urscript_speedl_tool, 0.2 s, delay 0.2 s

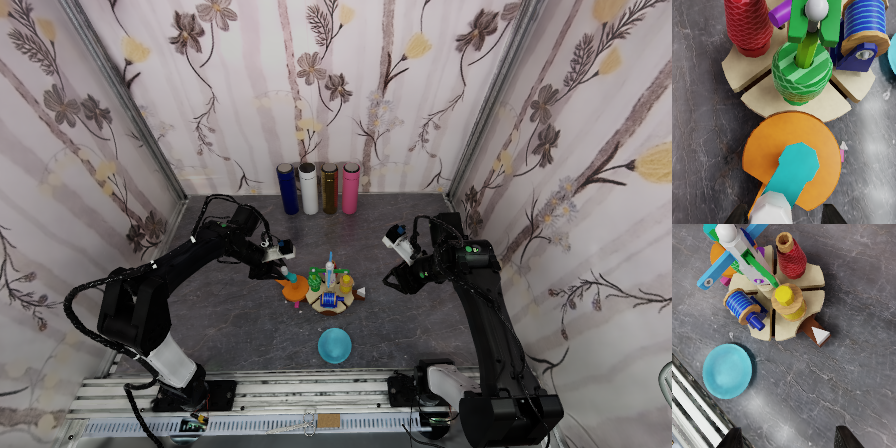R 145 629 354, -53 80 27, 71 24 66, 46. L -160 745 438, 63 78 0, 3 -3 -100, 37. Camera 877, 0 77 64, 100 0 0

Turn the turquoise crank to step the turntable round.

speedl(in_tool([0.000, 0.000, 0.000, 0.00, 0.00, 0.00]), a=5) # right
rq_move(139) # right
speedl(in_tool([0.061, 0.027, -0.052, 0.05, 0.03, 0.05]), a=5) # left
rq_move(158) # left
